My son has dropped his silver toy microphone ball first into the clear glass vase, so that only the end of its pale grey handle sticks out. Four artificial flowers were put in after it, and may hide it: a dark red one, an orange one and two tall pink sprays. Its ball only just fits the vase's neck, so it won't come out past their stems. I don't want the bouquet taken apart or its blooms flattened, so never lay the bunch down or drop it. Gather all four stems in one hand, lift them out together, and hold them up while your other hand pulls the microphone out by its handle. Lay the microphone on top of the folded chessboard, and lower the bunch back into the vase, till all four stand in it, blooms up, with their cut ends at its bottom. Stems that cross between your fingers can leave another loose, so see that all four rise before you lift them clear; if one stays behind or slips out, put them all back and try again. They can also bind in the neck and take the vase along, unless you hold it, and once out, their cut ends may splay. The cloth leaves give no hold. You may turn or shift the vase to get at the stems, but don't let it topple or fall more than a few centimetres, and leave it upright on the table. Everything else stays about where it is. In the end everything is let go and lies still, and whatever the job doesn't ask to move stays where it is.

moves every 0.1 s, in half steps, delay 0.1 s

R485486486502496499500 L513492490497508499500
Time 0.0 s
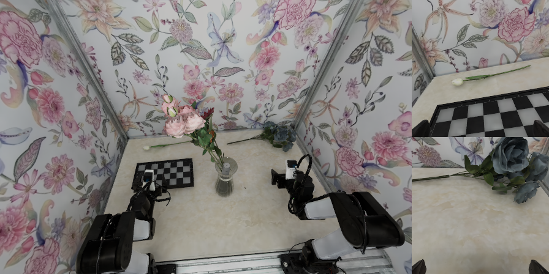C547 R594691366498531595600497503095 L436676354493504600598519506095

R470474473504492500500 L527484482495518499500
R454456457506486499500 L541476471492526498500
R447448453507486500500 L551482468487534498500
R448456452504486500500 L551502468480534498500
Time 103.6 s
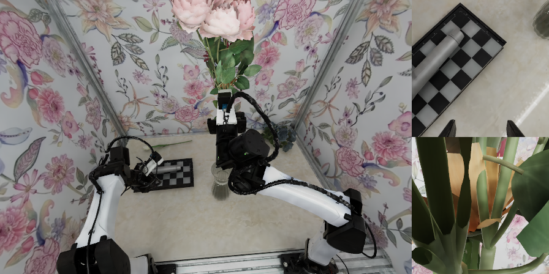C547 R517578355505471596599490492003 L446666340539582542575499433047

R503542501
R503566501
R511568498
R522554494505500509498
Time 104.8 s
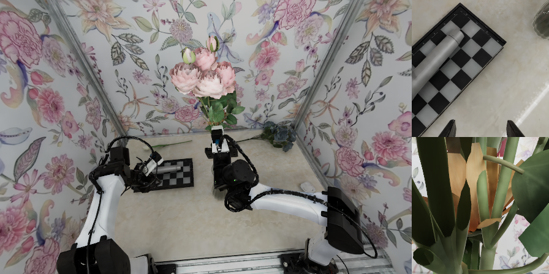C547 R513609355501473596599485495003 L446666340539582542575499433047

R513592522489506504498
R512572521490506503498
R513572522490506503498
R515568521491506505498
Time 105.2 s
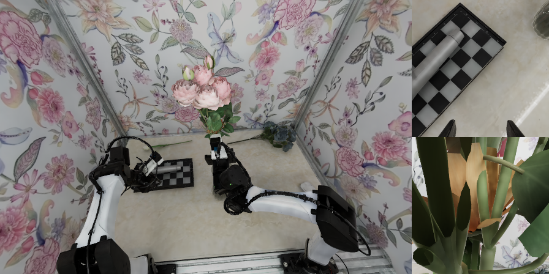C547 R513621357500477597598483496003 L446666340539582542575499433047

R515566521491506505498
R514566520490506503498
R512556516491506505498
R515548514493506504498
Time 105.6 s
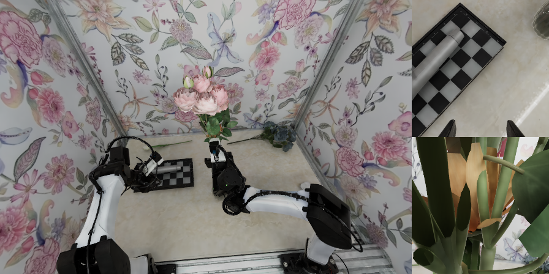C547 R512629360500481598598482497003 L446666340539582542575499433047

R515544514493506504498
R517542513494506501498
R516536511495506503498
R516536511495506503498
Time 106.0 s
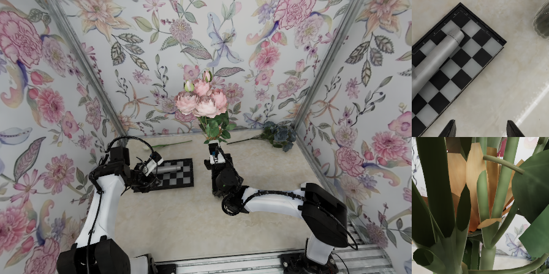C547 R512634361500484599598482497003 L446666340538582542575499434047

R515534510495506503498
R516536511494506501498
R518532510496506500498
R518526508496508500498
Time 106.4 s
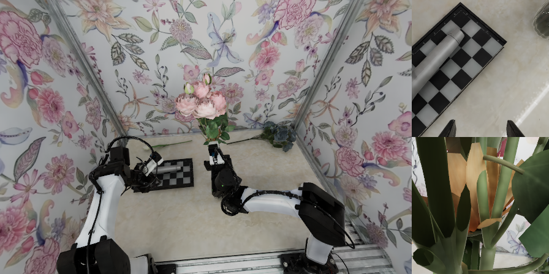C547 R511636361500485599598482497003 L446666340538582542575499434047

R518522508497506502498
R517518506498506504498
R517516506498506504498
R517516506499506503498
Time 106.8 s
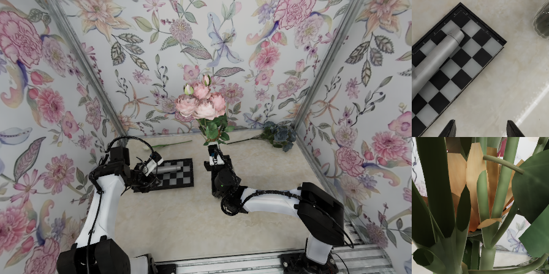C547 R511638362500486599598481498003 L446666340538582542575499434047

R516512504499506503498
R514506504499506503498
R510504501
R505504501
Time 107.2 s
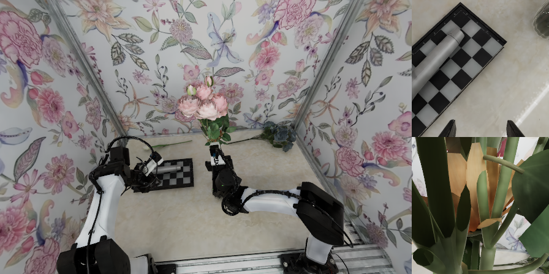C547 R513639362502486599598482496003 L446666340538582542575499434047

R503504501
hold
hold
hold
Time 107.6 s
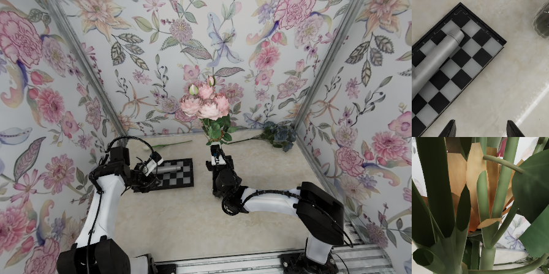C547 R514639362503486599598482495003 L446666339538582542575499434047

hold
R498502501499500498540
R498502501500500500540
R500502500499500498535
R499500498499500498511
